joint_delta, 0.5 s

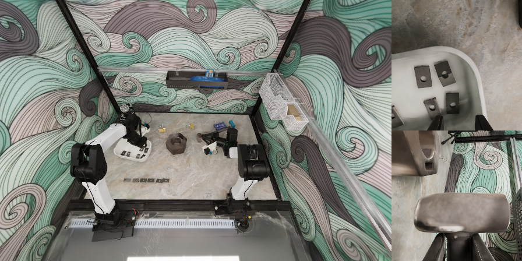R joints -6 97 36 39 -60 -105, 381 -197 156, 55 82 -18, 16 12 98, 20. L joints -14 111 88 -56 7 15, 392 192 105, 15 -17 -97, -50 -86 7, 31. Camera -146 -61 882, 62 -10 -77, -12 -99 3

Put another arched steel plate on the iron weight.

R500500500500500500480 L506537453569481398499
